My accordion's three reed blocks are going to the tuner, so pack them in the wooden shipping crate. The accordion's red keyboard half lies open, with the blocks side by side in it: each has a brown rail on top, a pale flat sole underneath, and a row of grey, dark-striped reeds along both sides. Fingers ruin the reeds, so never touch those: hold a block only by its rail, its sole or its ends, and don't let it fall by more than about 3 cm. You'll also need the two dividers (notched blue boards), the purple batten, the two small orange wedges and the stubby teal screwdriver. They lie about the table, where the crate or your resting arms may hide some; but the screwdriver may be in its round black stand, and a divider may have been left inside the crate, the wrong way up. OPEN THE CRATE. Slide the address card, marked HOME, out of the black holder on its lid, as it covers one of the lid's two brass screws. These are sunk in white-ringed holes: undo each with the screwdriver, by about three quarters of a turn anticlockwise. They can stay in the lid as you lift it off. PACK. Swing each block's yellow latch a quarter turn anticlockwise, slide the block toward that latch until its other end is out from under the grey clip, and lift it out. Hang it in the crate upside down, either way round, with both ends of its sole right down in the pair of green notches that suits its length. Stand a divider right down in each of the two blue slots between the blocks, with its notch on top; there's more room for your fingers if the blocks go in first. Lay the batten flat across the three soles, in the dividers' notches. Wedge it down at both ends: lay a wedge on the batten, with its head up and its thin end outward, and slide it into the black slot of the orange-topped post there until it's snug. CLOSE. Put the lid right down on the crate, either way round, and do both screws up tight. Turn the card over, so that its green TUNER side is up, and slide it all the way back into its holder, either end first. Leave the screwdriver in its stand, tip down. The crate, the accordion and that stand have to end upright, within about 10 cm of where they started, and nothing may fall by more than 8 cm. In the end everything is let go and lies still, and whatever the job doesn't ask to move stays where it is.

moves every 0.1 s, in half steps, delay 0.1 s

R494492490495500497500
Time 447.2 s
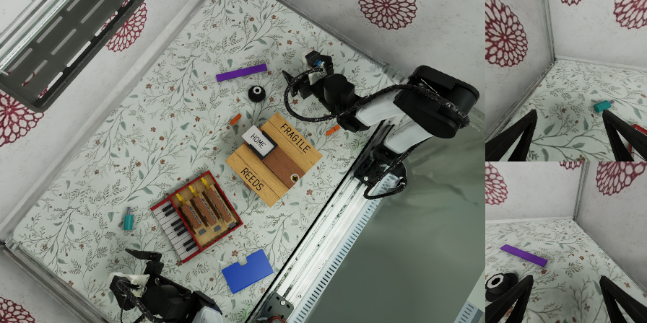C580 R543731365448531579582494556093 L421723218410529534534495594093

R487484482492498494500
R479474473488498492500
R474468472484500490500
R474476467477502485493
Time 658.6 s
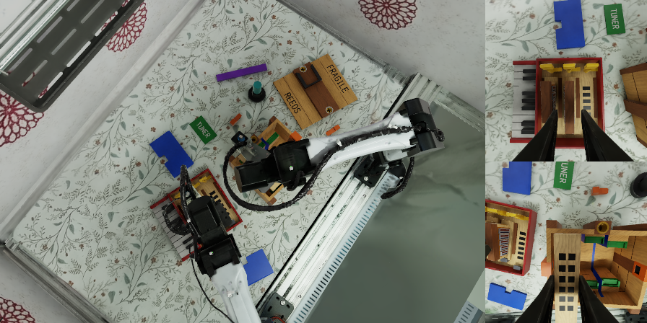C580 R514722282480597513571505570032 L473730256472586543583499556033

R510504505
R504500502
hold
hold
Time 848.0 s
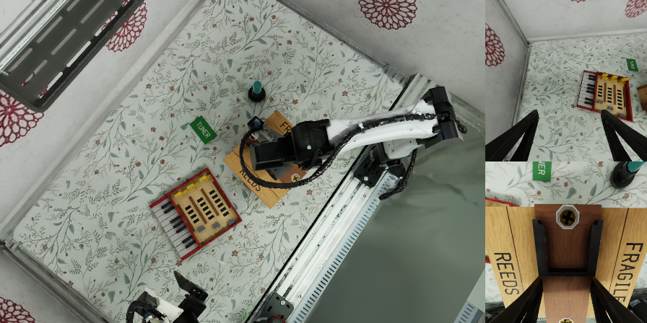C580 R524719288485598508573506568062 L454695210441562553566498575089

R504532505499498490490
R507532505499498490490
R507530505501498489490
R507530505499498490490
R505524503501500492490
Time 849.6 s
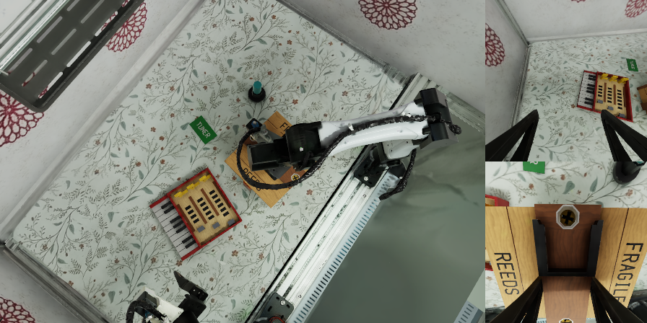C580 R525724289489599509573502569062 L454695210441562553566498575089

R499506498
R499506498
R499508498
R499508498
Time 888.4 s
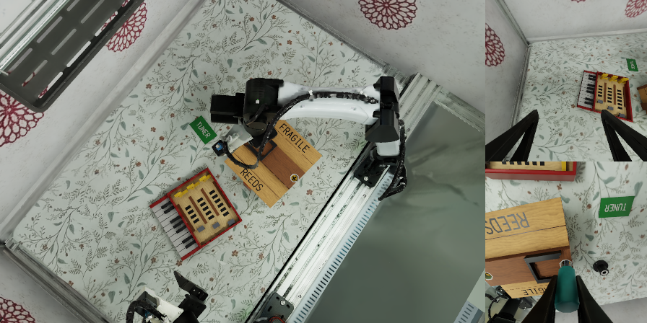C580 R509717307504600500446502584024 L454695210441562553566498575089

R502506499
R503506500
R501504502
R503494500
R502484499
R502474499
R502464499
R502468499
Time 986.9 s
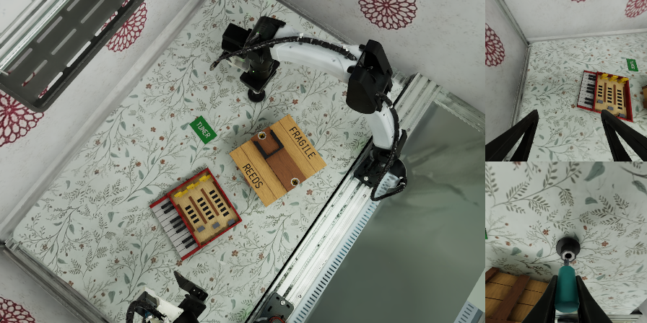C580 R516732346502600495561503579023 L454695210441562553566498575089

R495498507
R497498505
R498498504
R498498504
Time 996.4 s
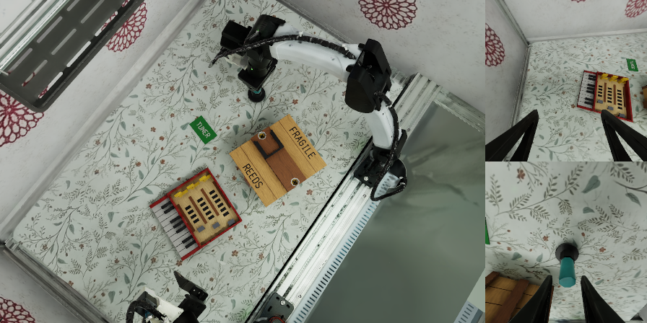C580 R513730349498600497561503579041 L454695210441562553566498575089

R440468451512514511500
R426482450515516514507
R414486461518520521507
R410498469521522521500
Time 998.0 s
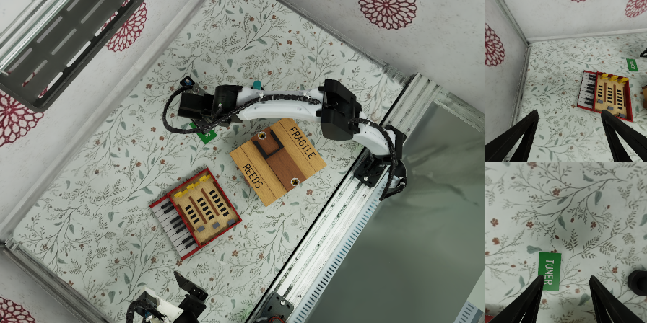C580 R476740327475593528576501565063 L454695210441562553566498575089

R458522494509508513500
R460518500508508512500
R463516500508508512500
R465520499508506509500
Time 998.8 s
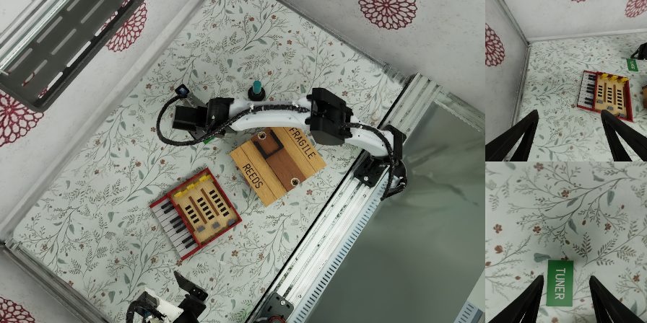C580 R470745325472590533578501562063 L454695210441562553566498575089

R477510501504504507500
R480510501504504507500
R482512500504504505500
R483512502504504505500
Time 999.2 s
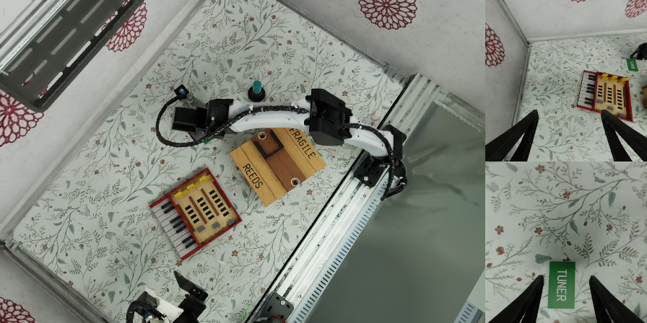C580 R470745325471590533578502562063 L454695210441562553566498575089

R484510500
R492506499
R494500500
R496496501
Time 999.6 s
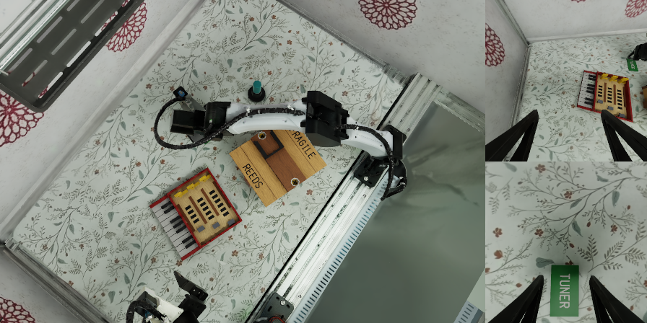C580 R468747325471589535579502561063 L454695210441562553566498575089

R497496500
hold
hold
hold
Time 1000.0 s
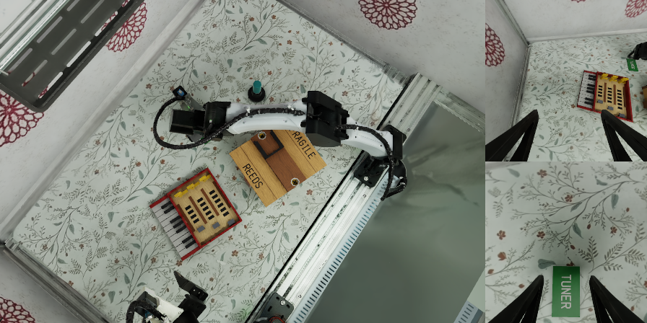C580 R467746325470588536579503561063 L454695210441562553566498575089

hold
R500512500
R498520501
R497524503
R497526503
R500520503
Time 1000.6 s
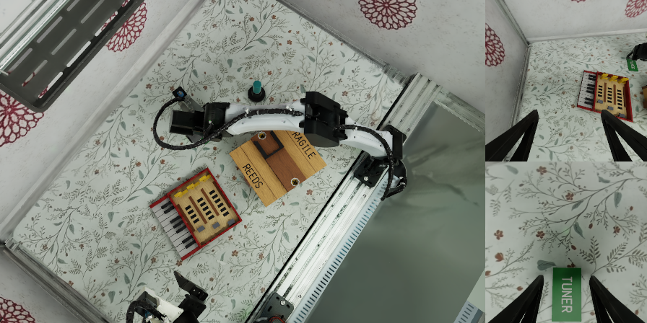C580 R467748325470589536579503561063 L454695210441562553566498575089

R498518504
R500520506
R501526504
R504524505
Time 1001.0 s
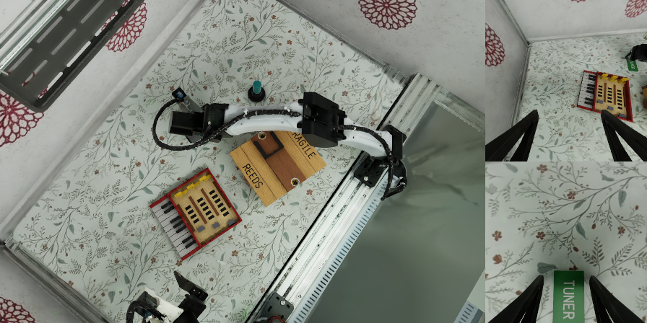C580 R466749325469588536579503561063 L454695210441562553566498575089

R507518505
R507514505
R508514503
R508514503
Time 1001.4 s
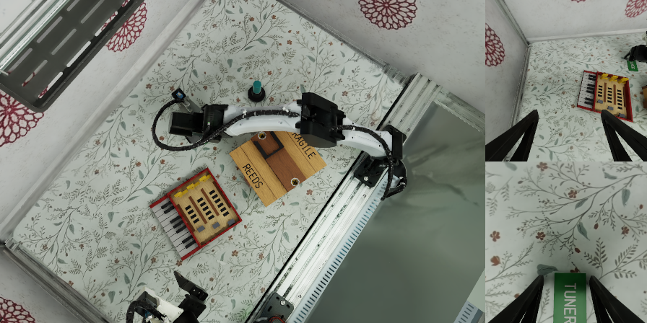C580 R465750325469588536579504561063 L454695210441562553566498575089

R508514503
R510514502
R508512501
R506506500
hold
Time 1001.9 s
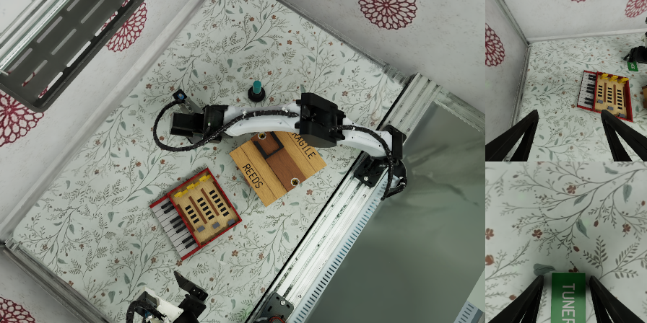C580 R466752325470589535579503561063 L454695210441562553566498575089

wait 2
R501500502
R501500504
R501500504
R501500504
R501498504
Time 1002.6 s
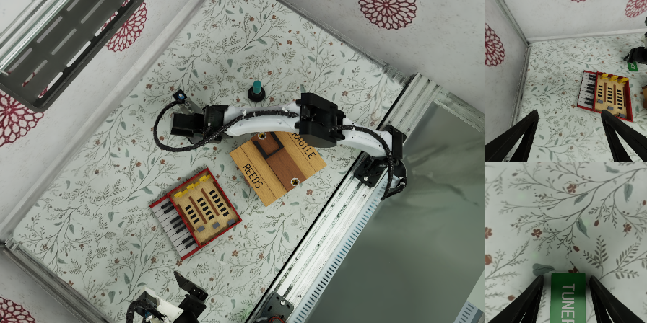C580 R466752325470588536579502561063 L454695210441562553566498575089

R501498504
R504498505
R504498505
R504498505
R503500503
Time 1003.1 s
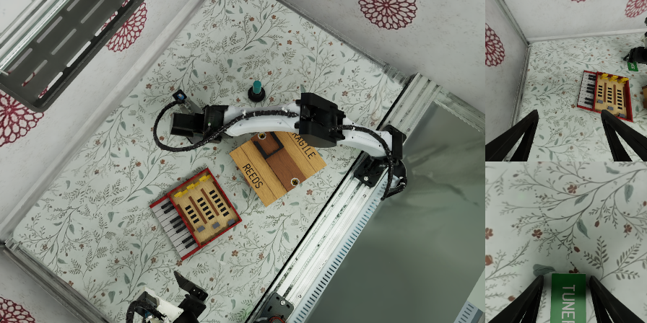C580 R466752325469588536579503561063 L454695210441562553566498575089

R503498503
hold
hold
R502500496
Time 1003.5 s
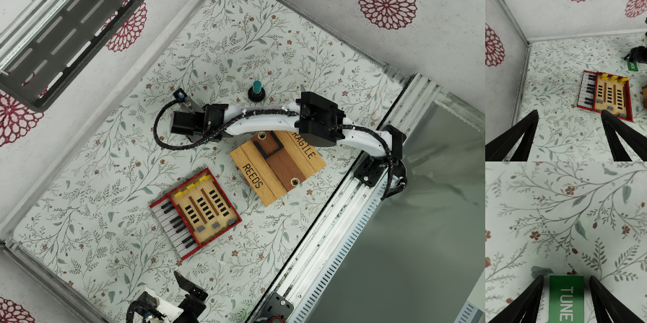C580 R466752326470588536579503561063 L454695210441562553566498575089

R502498496
R502498496497498500480
R502500496497498500480
R503500497499498498490
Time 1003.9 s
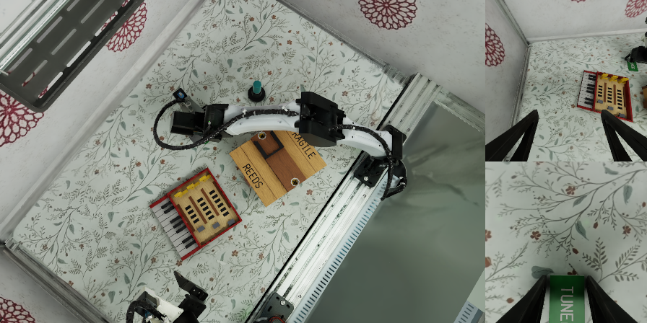C580 R466752326469588535579503561051 L454695210441562553566498575089

hold
R503498497
hold
R503484497
R504468499
R517434498
R526398499501502502500
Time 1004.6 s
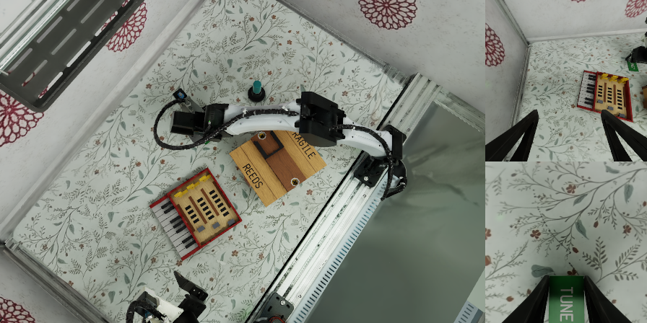C580 R467752325471589534579502562047 L454695210441562553566498575089

R548370501504504507500
R565354502506506513500
R582358503507508515500
R582368506511510516500
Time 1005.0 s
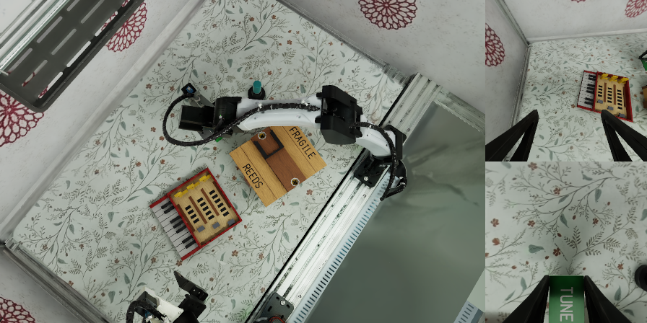C580 R478738324474590534578500562047 L454695210441562553566498575089

R589388508511512516500
R598402510512514514500
R580426510512514514500
R554446511512512514500
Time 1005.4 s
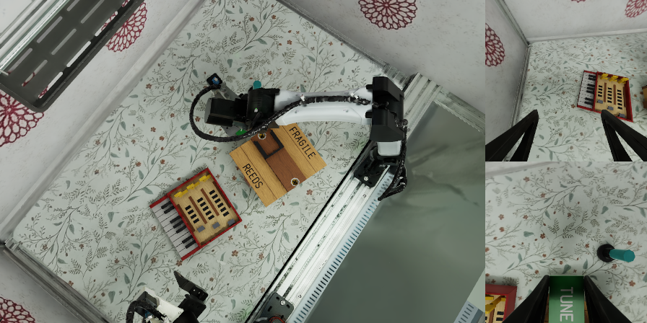C580 R495723323472589536580501560047 L454695210441562553566498575089

R532466512512512514500
R519480510510510512500
R508476509509510513500
R495468510509508516500
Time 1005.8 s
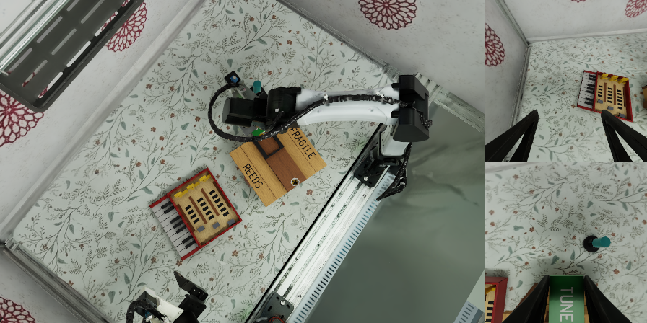C580 R505721323474589538581499559047 L454695210441562553566498575089

R487470509510508518500
R484480509510506518500
R482488507509506516500
R480490507509506516500
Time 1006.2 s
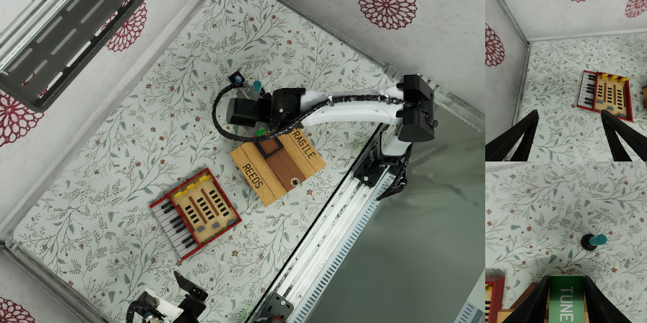C580 R507722323474589539582498558047 L454695210441562553566498575089

R477486507507506518500
R477480507507506518500
R477476507509506516500
R474472507509506516500
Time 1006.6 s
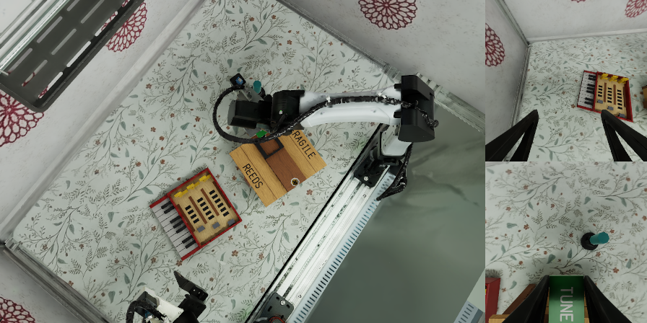C580 R507724323474589539582498558047 L454695210441562553566498575089

R477472507509506516500
R477472507509506516500
R477472507509506516500
R478474505507504515500
R484478503505504512500
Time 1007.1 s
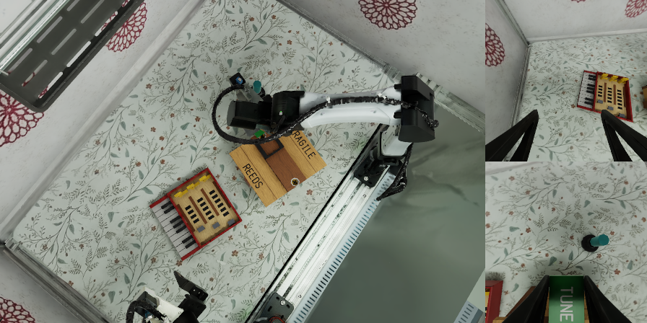C580 R506723324472587541583500556047 L454695210441562553566498575089

R490484503502502509500
R493490501
R496494501
hold
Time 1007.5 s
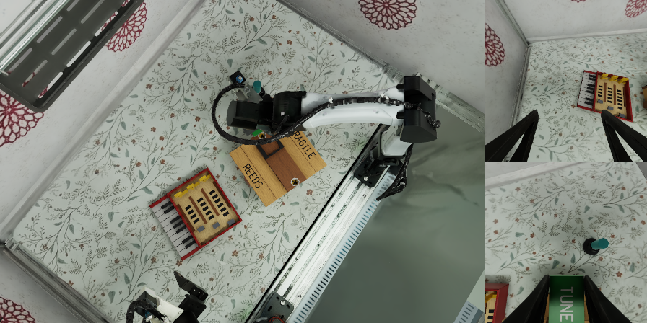C580 R504721324469585543583502555047 L454695210441562553566498575089

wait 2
R499502498
R499504498
R499508498
R499510498
R500512497
R503516497
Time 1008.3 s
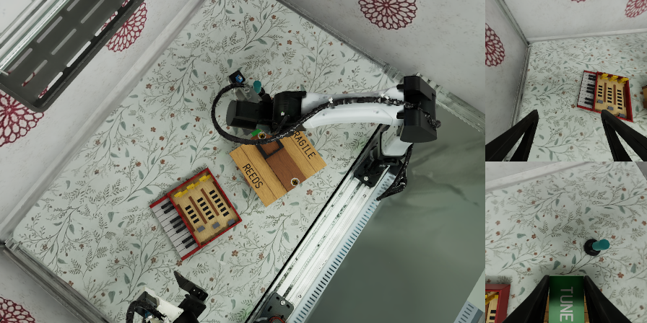C580 R504721324468584543583503555047 L454695210441562553566498575089

R503518497
R505520496
R507524496498500494500
R507526496498500494500
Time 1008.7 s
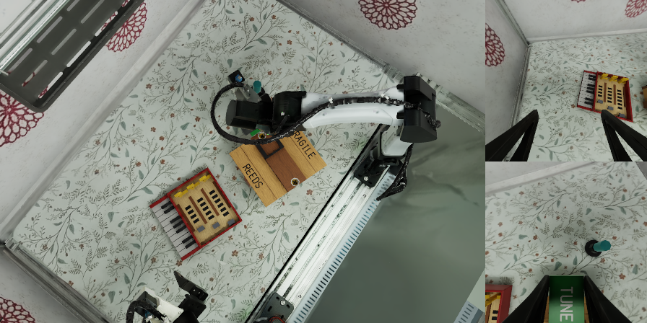C580 R503720324467584543583504555047 L454695210441562553566498575089

R512526492498500494500
R514526488498500494500
R515526487499500493500
R515524487499500493500
R516520489499500493500
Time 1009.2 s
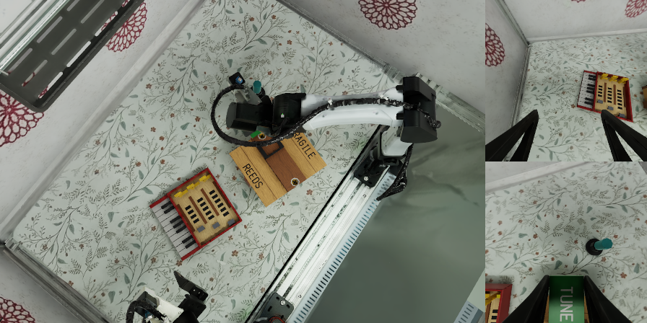C580 R503721323467584543583505555047 L454695210441562553566498575089

R519520492499500493500
R521518490499502493500
R523518490499502493500
R524518488499500493500
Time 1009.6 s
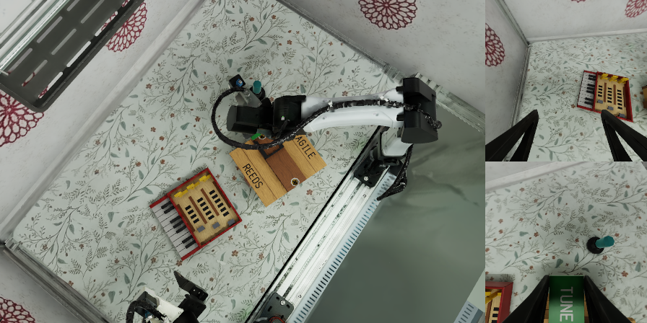C580 R503722322467584542583505555047 L454695210441562553566498575089

R526520488499500493500
R526518488499500493500
R527520482499500490500
R529522478499498490500
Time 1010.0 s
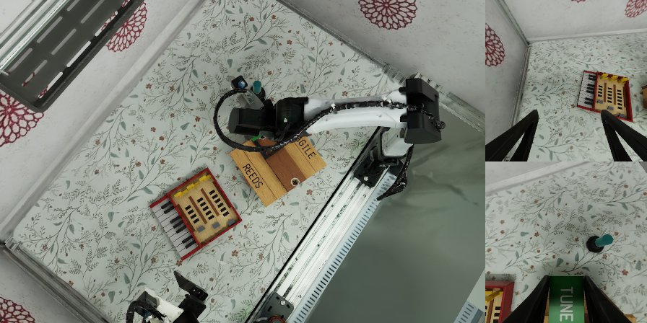C580 R504721321466583543584506555047 L454695210441562553566498575089

R532524475498498489500
R533526483498500489500
R531524487498502489500
R529524491498502489500
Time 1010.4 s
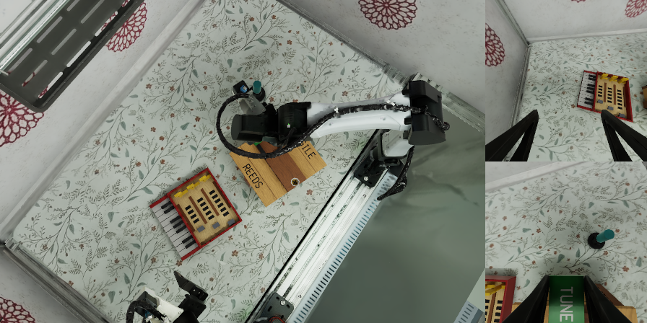C580 R505721318465584543583506555047 L454695210441562553566498575089

R526524493498500489500
R526524496499500490500
R524524498501500489500
R523522499501500489500
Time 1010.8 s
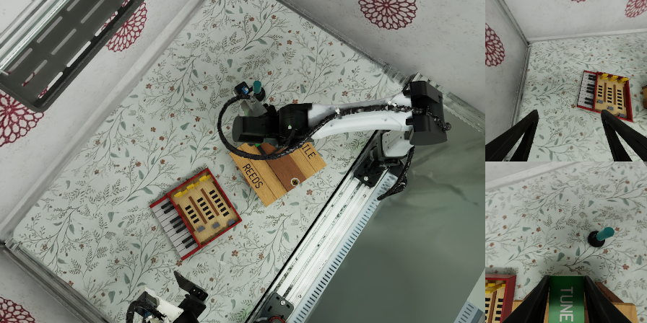C580 R506721317465584542583506555047 L454695210441562553566498575089

R520522499499500490500
R520522499499500490500
R517520498499500490500
R514516498499498490500
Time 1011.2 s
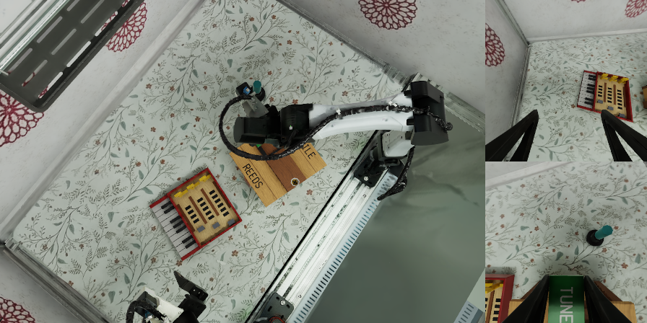C580 R507722317466584543584506555047 L454695210441562553566498575089

R511514498501498492500
R510514499501498492500
R507512499499500493500
R504508499
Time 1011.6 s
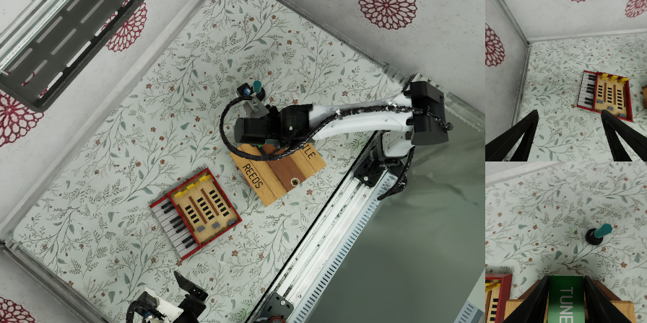C580 R508723317467584543584505555047 L454695210441562553566498575089

R503506500
R500506500
R500506500
R500506500
hold
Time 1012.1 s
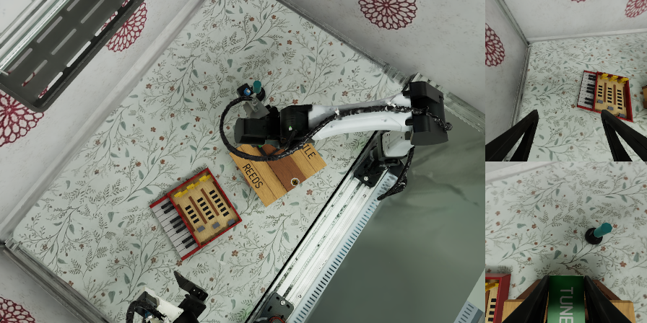C580 R508723317468585543584504555047 L454695210441562553566498575089

hold
hold
hold
hold
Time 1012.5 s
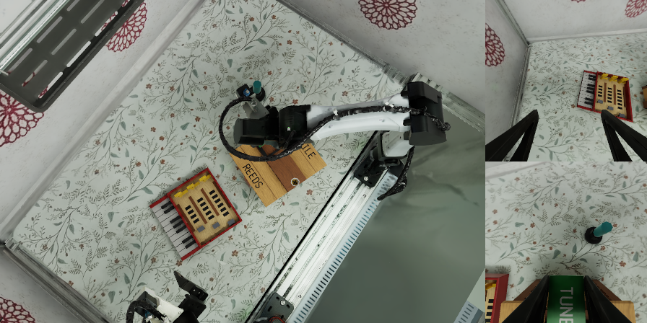C580 R508724317469585543584503555047 L454695210441562553566498575089

hold
R497496500
R494494500
R494494500
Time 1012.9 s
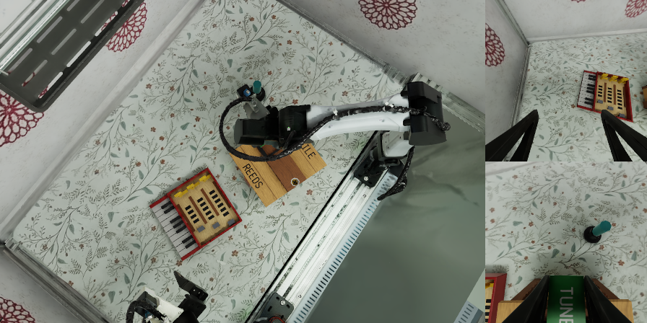C580 R509724317470586543584502555047 L454695210441562553566498575089

R493490504502498506500
R494488508505498506500
R489484515511498509500
R484482521513498512500
R479478528519500516500
R476474534521502519500
R479476531518502518500
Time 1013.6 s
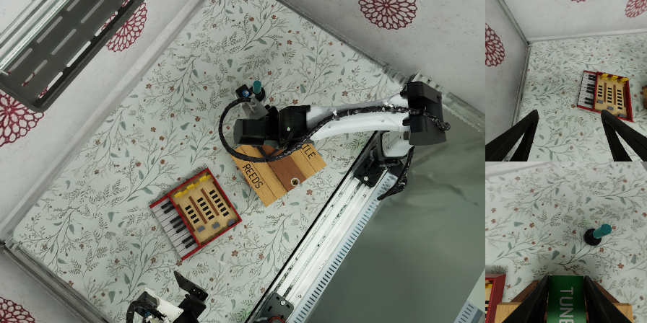C580 R508724318469584544582501557047 L454695210441562553566498575089

R479474531517502517500
R480472533516504518500
R480472535517504520500
R481472530516504518500
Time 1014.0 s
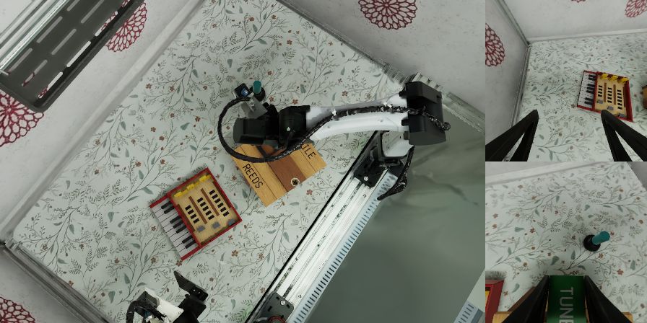C580 R507724320467581548582500557047 L454695210441562553566498575089

R482474526516504518500
R485476523514504517500
R485478523513504518500
R487478522513504518500
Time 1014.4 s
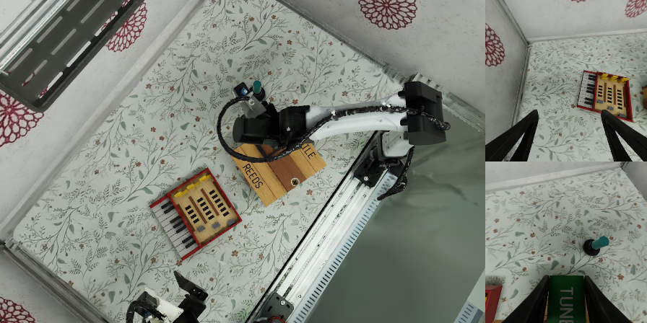C580 R506724322465578551582499557047 L454695210441562553566498575089

R487476519511504516500
R486476517510504518500
R487476516509504516500
R487478516507504515500
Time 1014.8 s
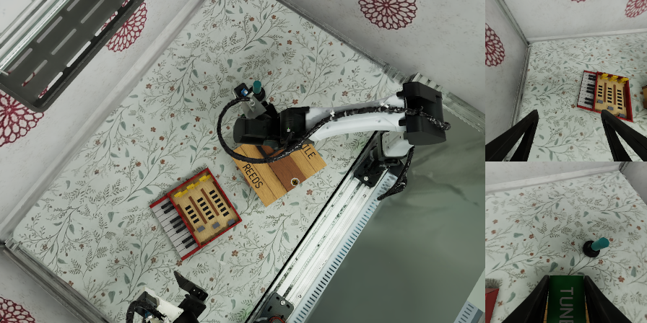C580 R506724323464577553582499557047 L454695210441562553566498575089

R488476513507504515500
R488476513507504515500
R488476513507504515500
R488476513506504516500
R489478512505504515500
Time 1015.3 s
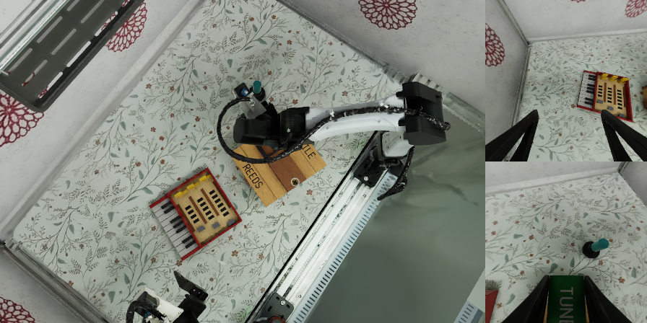C580 R505724323464576554582499557047 L454695210441562553566498575089

R492480509505502512500
R492482507502502509500
R496486501
R497492500
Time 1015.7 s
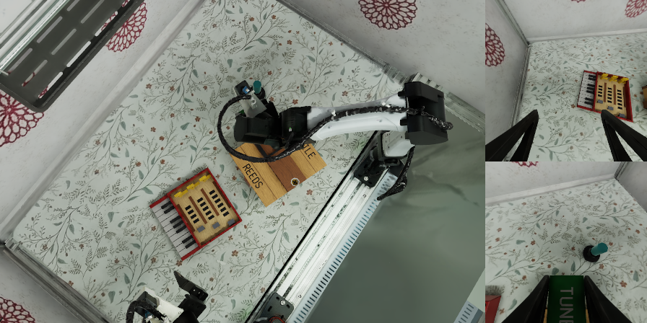C580 R504722324461573556583502556047 L454695210441562553566498575089

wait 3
R499500498
R499502498
R499504498
R499506498
R499508498
R499510498
R499512498
R500514497
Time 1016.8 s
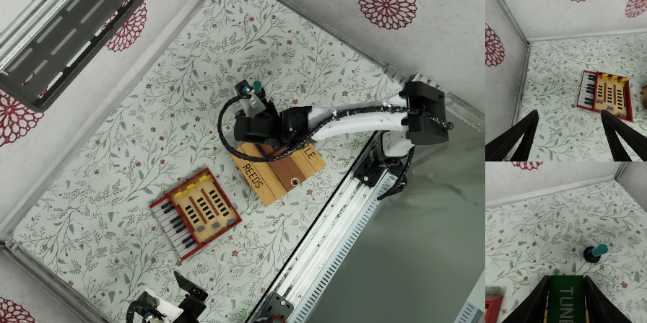C580 R504722325460572556583503556047 L454695210441562553566498575089

R502516499
R503516497
R503518497
R504518499
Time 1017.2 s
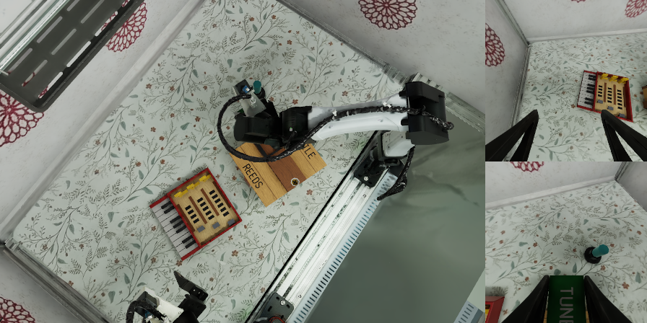C580 R503722325459572556583503556047 L454695210441562553566498575089

R504516499
R503514497
R502510499
R500510497
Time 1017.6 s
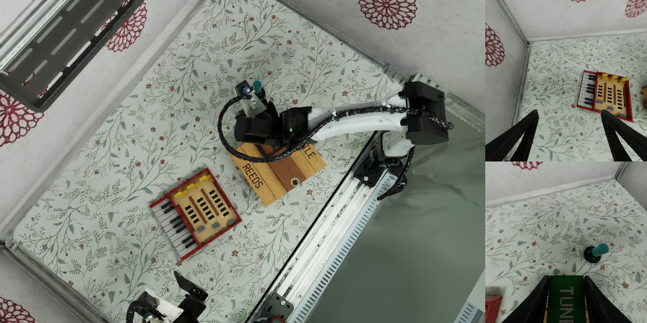C580 R504723325460572556583503556047 L454695210441562553566498575089

R500508497
R499508498
R499506498
R499506498
R499504498
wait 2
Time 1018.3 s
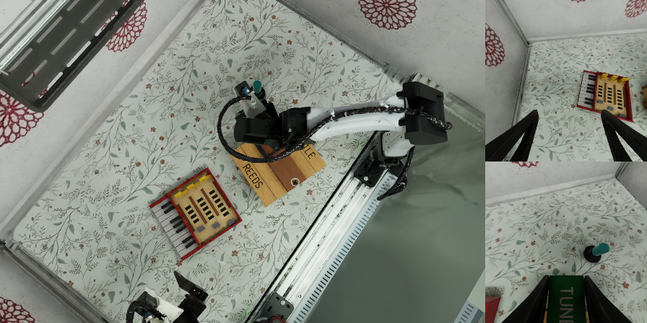C580 R504724325460573556583502556047 L454695210441562553566498575089

hold
R500502497
hold
R502502496
R503502497
R505502496
R506502495
R506502492
R508502491
R509502489
R509502489
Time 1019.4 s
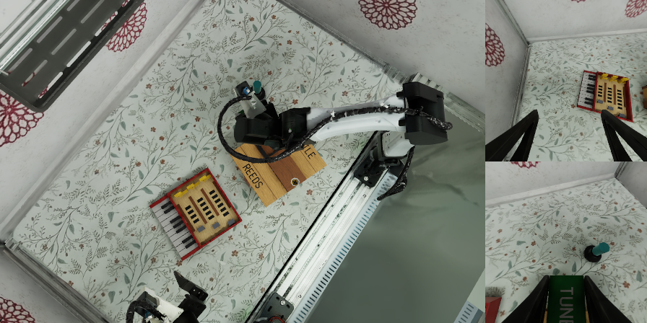C580 R504724324460572556583503555047 L454695210441562553566498575089

R511502488
R511504488
R512504487
R514504485
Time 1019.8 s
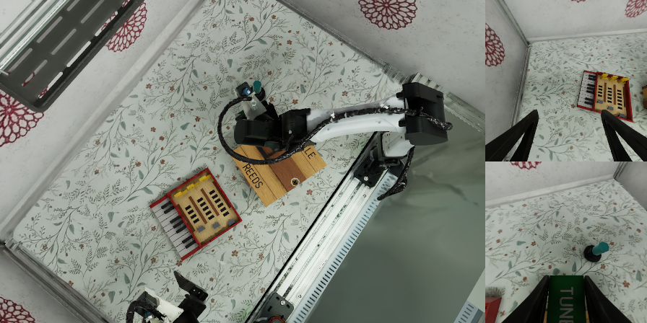C580 R504723324460572557584503555047 L454695210441562553566498575089

R514504485
R514504483
R514504485
R514502485
